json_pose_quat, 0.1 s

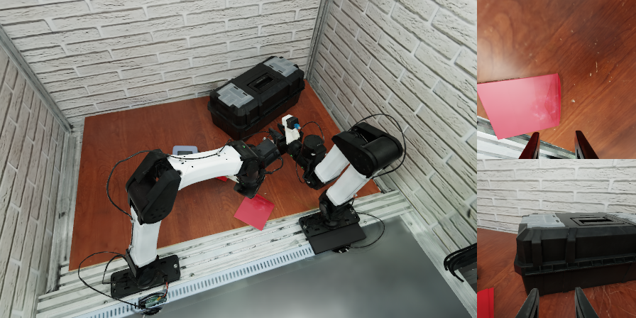R 324 -223 167, 96 27 1, 27 -96 4, 32. L 156 -80 93, 17 -18 -97, 67 -70 25, 31. Camera -274 96 877, 57 -17 -80, -29 -96 0
{"right": {"position": [0.324, -0.223, 0.167], "rotation": [0.084, -0.695, -0.111, -0.705], "gripper": 0.032}, "left": {"position": [0.156, -0.080, 0.093], "rotation": [0.116, 0.922, 0.366, 0.046], "gripper": 0.031}}

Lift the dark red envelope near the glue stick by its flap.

{"right": {"position": [0.325, -0.226, 0.159], "rotation": [0.090, -0.708, -0.095, -0.694]}, "left": {"position": [0.156, -0.078, 0.094], "rotation": [0.113, 0.922, 0.367, 0.046]}}
